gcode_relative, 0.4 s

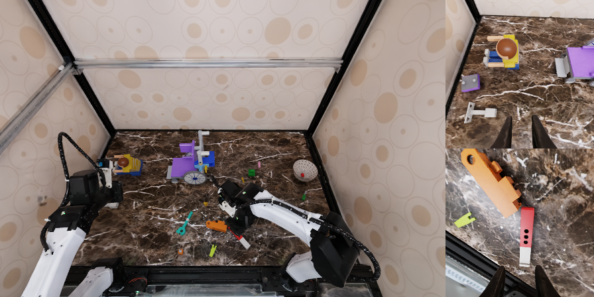R 157 -124 87, -6 8 -99, 65 -75 -10, 34. L 276 324 209, 76 4 -65, 6 -100 1, 21. Camera -109 -58 888, 64 -1 -77, 0 -100 1

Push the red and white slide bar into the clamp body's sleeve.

T1 G91 G1 X-1.4 Y-0.2 Z-7.4 A0.0 B0.7 C-0.2 S32.7
T2 G91 G1 X0.0 Y0.0 Z0.0 A0.0 B0.0 C0.0 S20.9
